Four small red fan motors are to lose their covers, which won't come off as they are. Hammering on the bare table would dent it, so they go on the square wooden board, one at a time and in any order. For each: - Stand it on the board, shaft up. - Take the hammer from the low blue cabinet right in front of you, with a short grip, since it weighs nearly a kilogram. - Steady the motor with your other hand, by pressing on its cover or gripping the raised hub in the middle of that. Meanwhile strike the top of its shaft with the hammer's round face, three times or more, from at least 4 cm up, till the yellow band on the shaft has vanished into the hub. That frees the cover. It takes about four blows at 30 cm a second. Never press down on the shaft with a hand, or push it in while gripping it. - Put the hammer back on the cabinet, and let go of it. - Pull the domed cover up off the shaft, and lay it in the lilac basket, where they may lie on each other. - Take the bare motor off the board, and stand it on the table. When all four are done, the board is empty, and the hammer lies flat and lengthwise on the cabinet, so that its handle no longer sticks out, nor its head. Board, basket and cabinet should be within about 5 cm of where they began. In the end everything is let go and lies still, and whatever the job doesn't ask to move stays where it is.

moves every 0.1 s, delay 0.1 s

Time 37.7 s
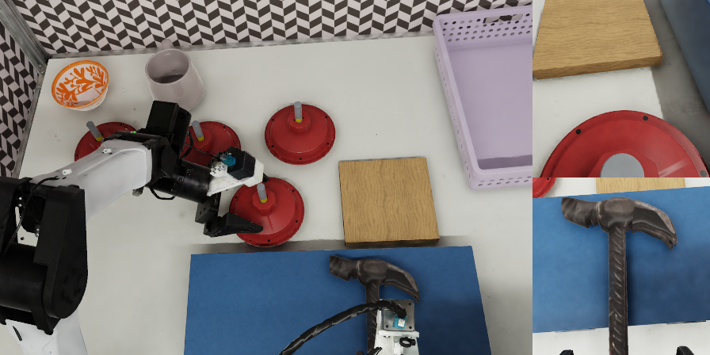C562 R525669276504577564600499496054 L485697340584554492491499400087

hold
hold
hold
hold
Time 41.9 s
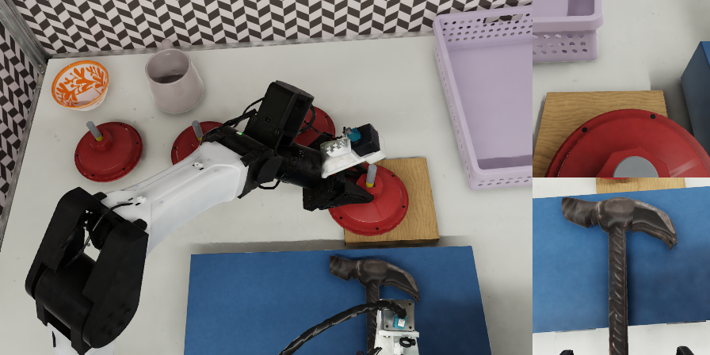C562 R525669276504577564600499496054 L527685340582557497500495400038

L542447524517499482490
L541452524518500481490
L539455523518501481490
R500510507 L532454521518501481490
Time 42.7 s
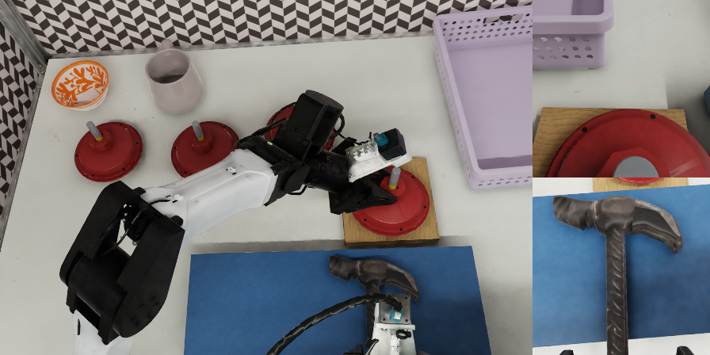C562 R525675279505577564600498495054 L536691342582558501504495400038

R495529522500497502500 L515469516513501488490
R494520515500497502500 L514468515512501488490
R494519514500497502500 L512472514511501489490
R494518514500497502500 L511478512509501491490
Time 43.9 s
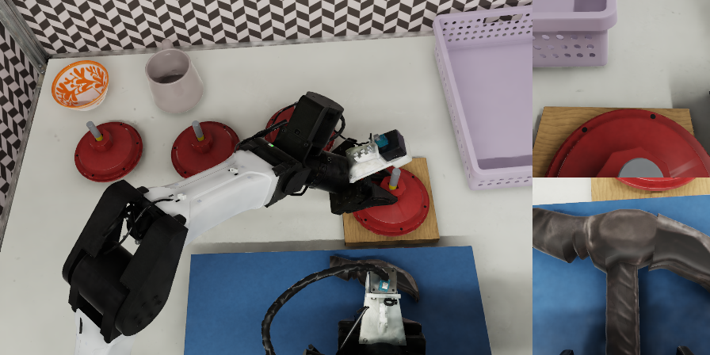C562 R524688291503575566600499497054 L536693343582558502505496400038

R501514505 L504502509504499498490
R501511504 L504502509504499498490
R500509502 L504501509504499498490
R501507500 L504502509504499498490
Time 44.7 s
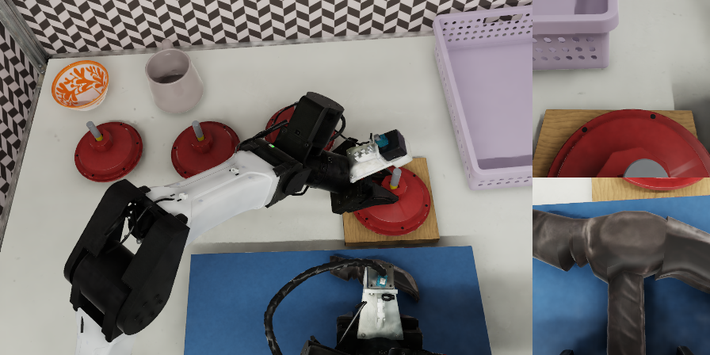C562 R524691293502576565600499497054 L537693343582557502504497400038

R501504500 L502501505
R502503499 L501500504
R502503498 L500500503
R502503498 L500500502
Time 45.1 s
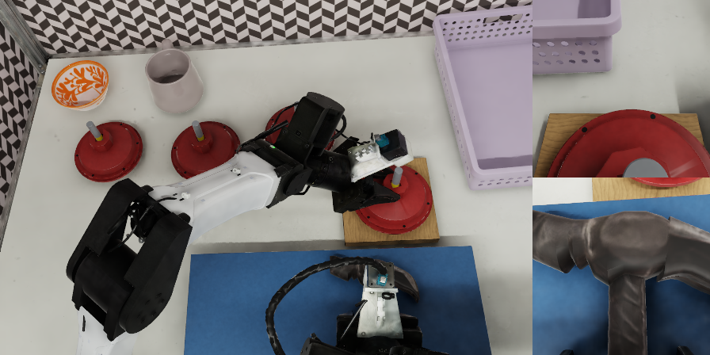C562 R524691293502576565600500497054 L537693344583556503504499400038

R503503498
R502503498
R502503498
R502503498
R502503498
R502503498
R502503498498500499460 L500500501500500500514
R502503498498500499460 L500500501500500500514
R502503498498500499466 L500500500500500500513
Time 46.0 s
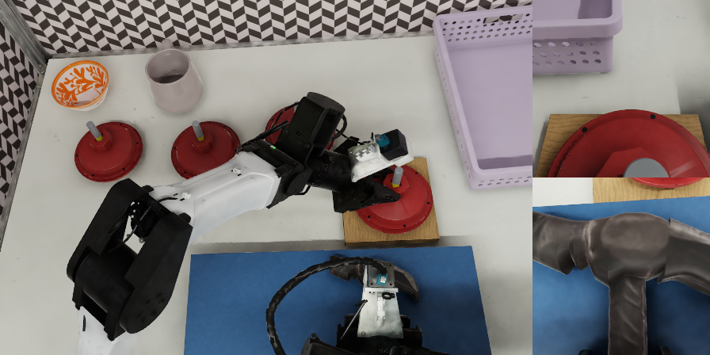C562 R524691294502576565600500497027 L537693344583556504505499400044

R501502498498500499482 L500498497
R501502498498500499482 L500498497
R501502498498500499482 L499498497
R497489504503501502490 L499498497
R493475511509502505490 L500498497
R491468514511503507490 L500498497
R491461513510503507490 L500498497
R492454513510503507490 L500498497
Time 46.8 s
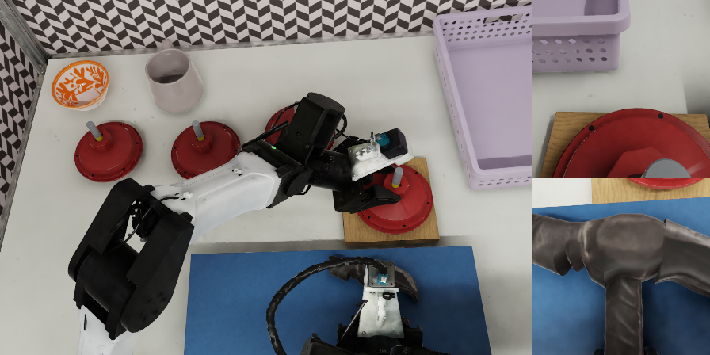C562 R524691293502576565600500497019 L537694345583556505506500400050

R496442518512501501490 L490496497497500499500
R500431523516499497490 L481495498495498497500
R503427530520497492490 L473493499494497495500
R499433530521498497490 L476492500495496496500
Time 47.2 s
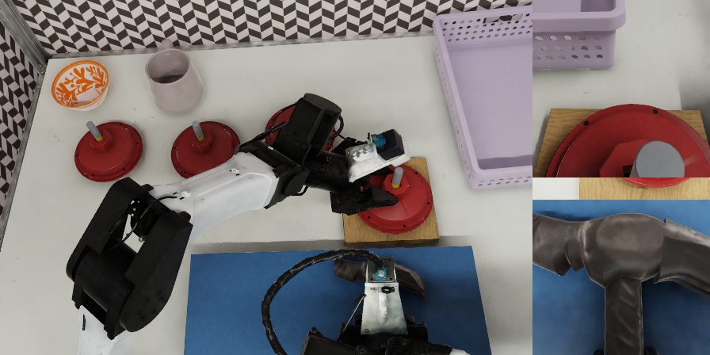C562 R527688293508579561600490500019 L535694344584555503506497400050

R502433534524497494490 L476490500495496496500
R506432537526496490490 L482489506492494496500
R503434536527497493490 L487488505493495496500
R504432538529496491490 L487489512489492497500
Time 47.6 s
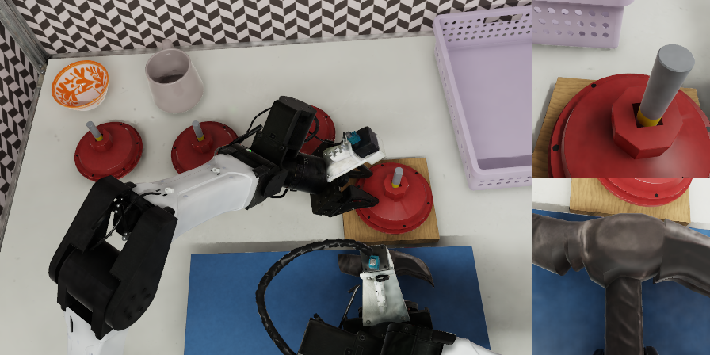C562 R530684295514578561597477507019 L528695345584554503510489401050

R505431538530495488490 L493492513489493497500
R502434536529497492490 L497492510492494497500
R504431537530497490490 L502495512493495497500
R501435533529498495490 L503500507495497498500
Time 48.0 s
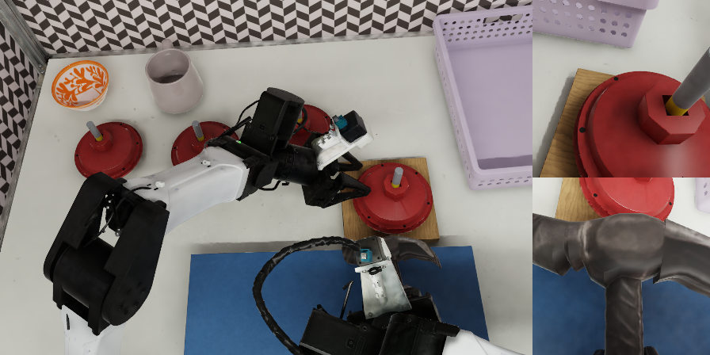C562 R533681299519573566592464514019 L526694348585553504516481403050

R504432535530497491490 L502501506496498498500
R502435532529499495490 L500500504498498499500
R505431535530498491490 L500498504
R502433532530499495490 L500498504
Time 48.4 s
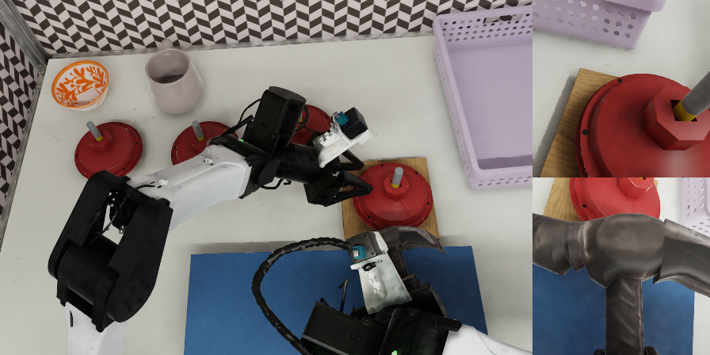C562 R535679301523569569586453519019 L526694349585552503517477404050

R505430534531498491490 L500498504
R503432531531499495490 L500498504
R507429532532498491490 L500498504
R506432529531500494490 L500498503
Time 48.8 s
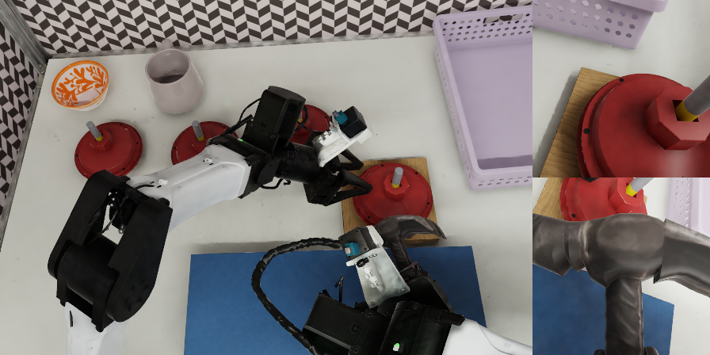C562 R536677305525564573579443523019 L526694349585552503518476405050

R511429530532500490490 L501498502
R510431526531501494490 L501499501
R513428528533500490490
R511429525532502494490
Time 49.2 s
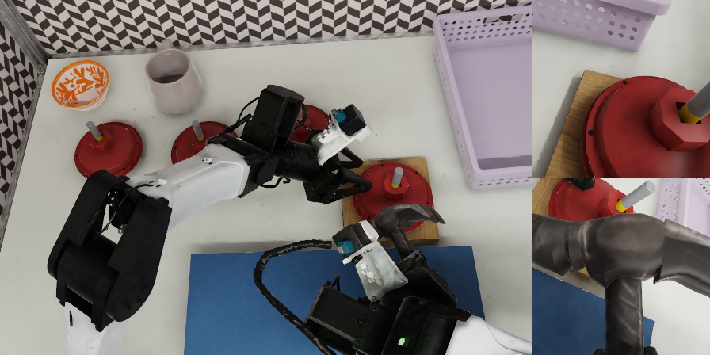C562 R538675308526559576570434527019 L526694350585552504519477405050

R508430523532504497490
R511426525533503494490
R510428522532504496490
R510430520531506499490
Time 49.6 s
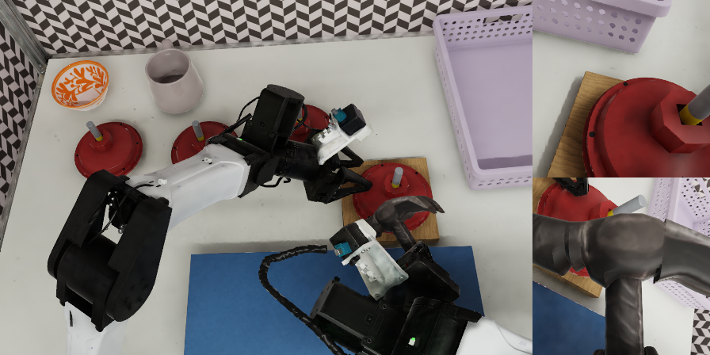C562 R539673310526554580561427530019 L526694350586551504519477404050

R508430517531508502490
R511427521532506498490
R512427520532506498490
R512428519532507500490
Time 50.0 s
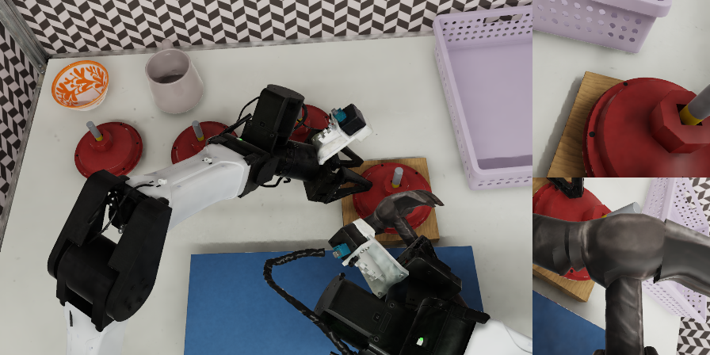C562 R540673312526551582554422531019 L526694350586551504519477404050

R509428516531509504490
R513424520532507499490 L498510498
R514425519532508501490 L498511498
R514425517531510502490 L498510497
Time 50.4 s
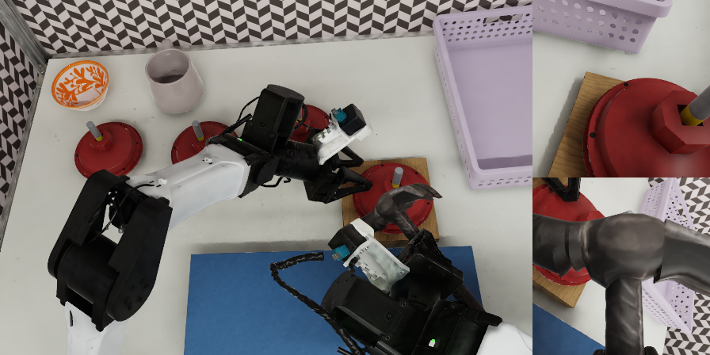C562 R541672314524547585547418533019 L526694350586551505519477404050

R511425514531512506490 L498508497
R508427512530512509490 L498505497
R509429511530513510490 L498504497
R516424516531510503490 L496515495
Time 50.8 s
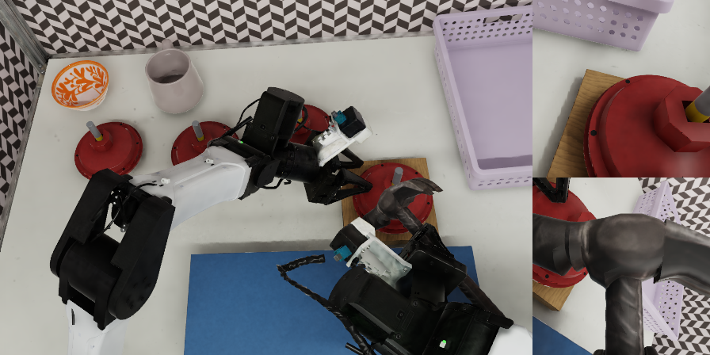C562 R542670315524545586542415532019 L526695350586551505519478404050

R516427516530511503490 L496514495
R521429520530508496490 L497511496
R526438521527505489490 L498506498
R526443521525503487490 L498506499
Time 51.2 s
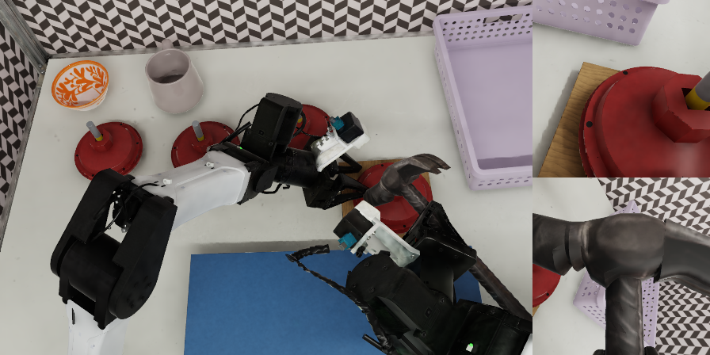C562 R543660320522532592538410522019 L526697349586551504518477404050

R522439520524502490490 L498506498
R513435518524500496490 L498506499
R506438512522500504490 L498506499
R505442508521500507490 L498506499
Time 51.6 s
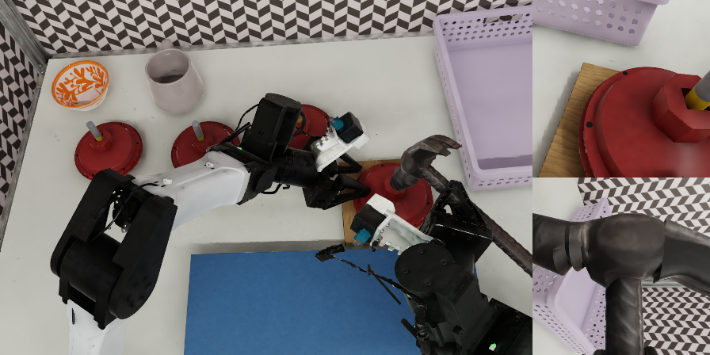C562 R550657325523520595515403517019 L526697349586550504518478404050

R506446507520501508490 L498506499
R508449506520501509490 L498506499
R509450506520501510490 L498506499
R508449505520501511490 L498506498
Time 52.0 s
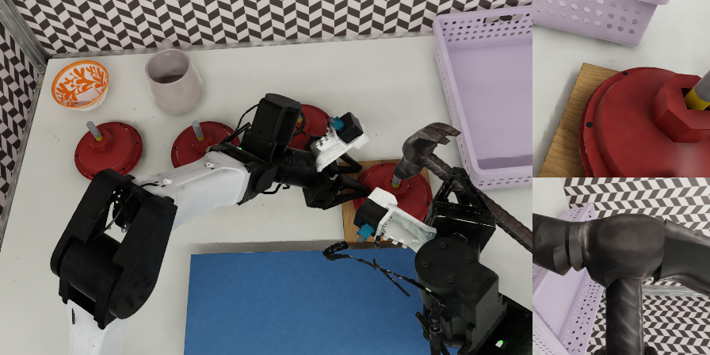C562 R551654328521516596507401515019 L526697349586550504518478404050

R507447505521501512490 L498505499
R506446504521500512490 L498505499
R505448502521501514490 L498505499
R505450500520501515490 L498505499
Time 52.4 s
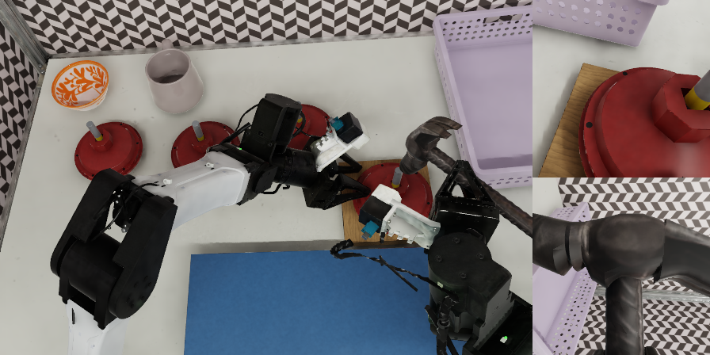C562 R552652330520514597501401514019 L526697349587550504518478404050

R504450499520502516490 L498505499
R504451499520502517490 L498505499
R505451499520503517490 L498505499
R505451499520503517490 L498505499
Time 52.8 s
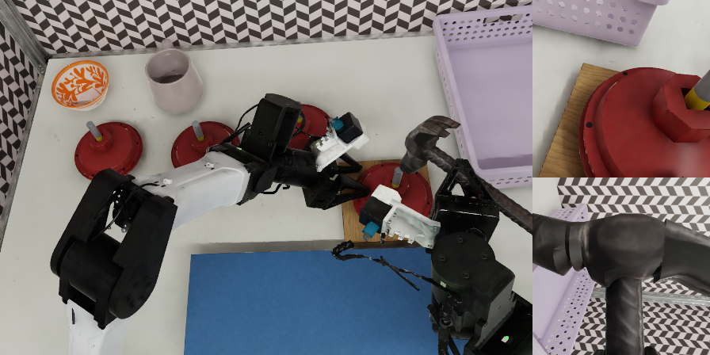C562 R552652330519513597500401514019 L526697349587550504518478404050

R505453499519503517490 L499504499
R504458499518503516490 L499504499
R503465500515503514490 L499504499
R501472501512502511490 L499503499
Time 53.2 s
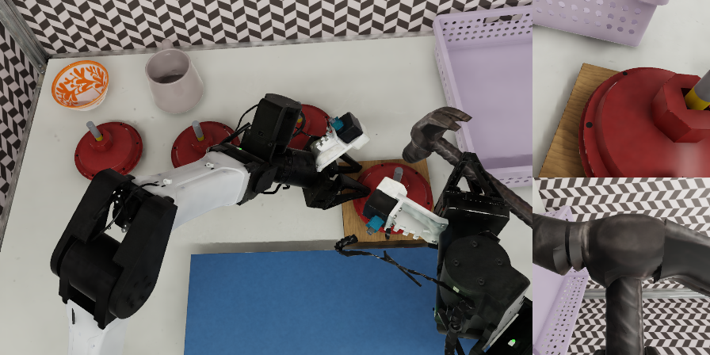C562 R553646329520507598506400506019 L526697349587550504518478404050

R499477501510500509490 L499503499
R498480501508499508490 L499503499
R497483502507498507490 L499503499
R497487501505498505490 L499503499
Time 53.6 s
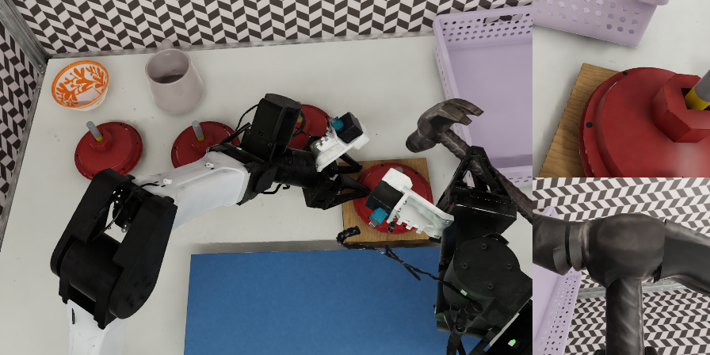C562 R553643329522503598511401500019 L526697349587550504518478404050

R497490501504499504490 L499503499
R497494501502498502490 L499503499
R498498501 L499503499
R498502501 L499503499
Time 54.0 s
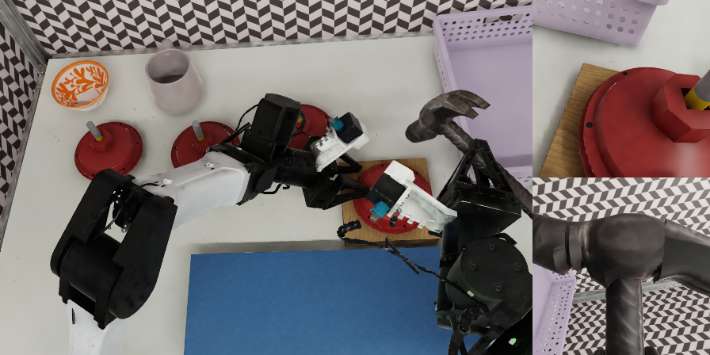C562 R553639330522499598516401496019 L526697349587550504518478404050

R498503500 L499503499
R498503500 L499503499
R498503500 L499503499
R498503500 L499503499
R499503500 L499503499
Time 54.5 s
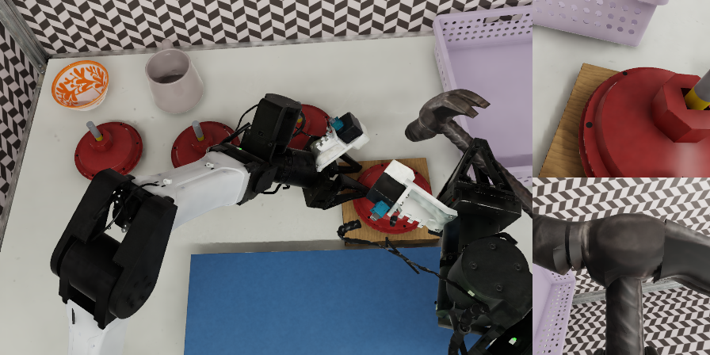C562 R553639330521499598516401496019 L526697349587550504518478404050

R500503500 L499503499
R500503500 L499503499
R500503500 L499503499
R501503500 L499503499
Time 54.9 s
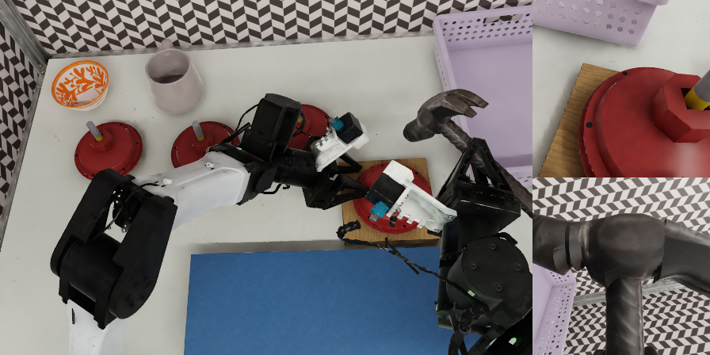C562 R553639330520499598516401496019 L526697349587550504518478404050

R497514500503501497490 L498509497
R493524500508502496490 L498516495
R492536501502501495490 L498515495
R494543501494501494490 L498515495
R496537496491500492490 L497515496497499503500
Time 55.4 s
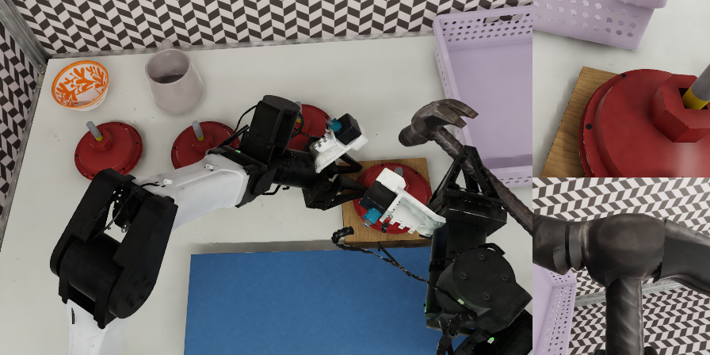C562 R551647331521497598513401494019 L526697349588548505516479404050

R498534495492501490490 L497515496497499503500
R496543496498501488490 L497515496497499504500
R496549498504502486490 L497515496497499504500
R498549498503502488490 L497515496497499504500
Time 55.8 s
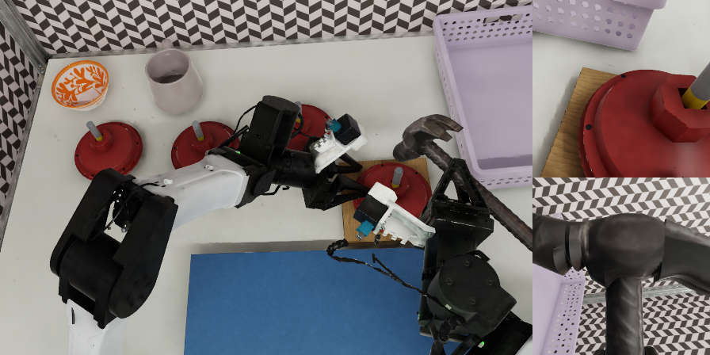C562 R550655331520499598507400497019 L526697349588547505516479403050

R501536496501501493490 L496516496497499504500
R504496493503501501490 L497515496497499504500
R505480493501501501490 L497516496497499504500
R505467493500501503490 L497515496497499504500
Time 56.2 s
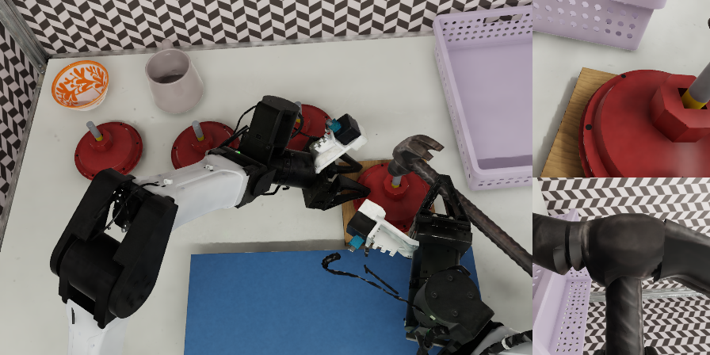C562 R549664331521497598501400496019 L526697349588547505516479403050

R503473495 L497515496497499504500
R500474497500500502490 L497515496497499504500
R498480498499499500490 L497515496497499504500
R498486498498499498490 L497516496496499504500
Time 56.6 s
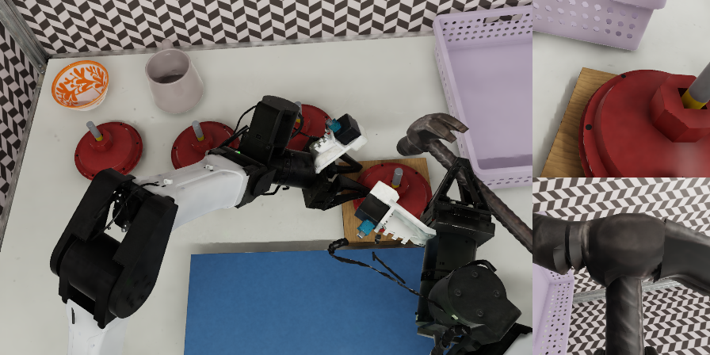C562 R551650330523492597509401490019 L526697349588547505516479403050

R499501500495499500490 L497515496497499504500
R499517502491498503490 L497515496497499504500
R497533502488498497490 L497515496497499504500
R495542500487499491490 L497515496497499504500
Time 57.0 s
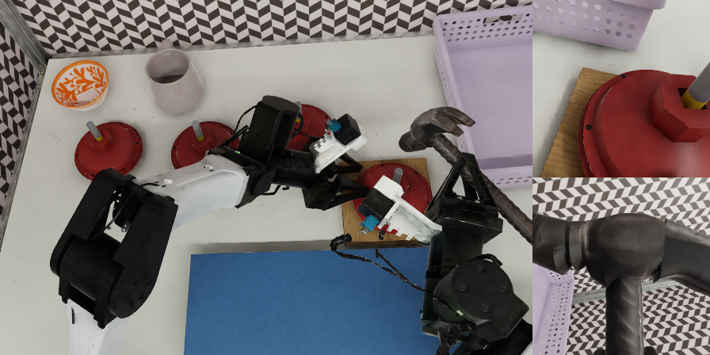C562 R552648330522495597512401492019 L526697349588547505516479403050

R493544500496499488490 L497515496497499504500
R493548500504500486490 L497515496497499504500
R496551499501500488490 L497516496497499504500
R501540496499500492490 L497515496497499504500
